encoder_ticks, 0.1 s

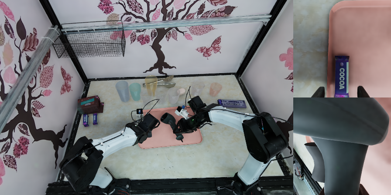R joints 28 103 61 -33 -42 14, 262 -41 73, -13 69 -71, 27 -67 -69, 34. L joints -43 83 44 -28 -24 -42, 276 155 72, 55 8 -83, 11 -99 -2, 40. Camera -120 76 886, 60 5 -79, 2 -100 -5
2364,3217,2745,1670,1572,2209,34,1555,2993,2552,1732,1775,1568,40

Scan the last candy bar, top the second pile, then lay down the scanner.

2364,3217,2745,1670,1572,2209,0,1562,3017,2527,1796,1782,1573,40
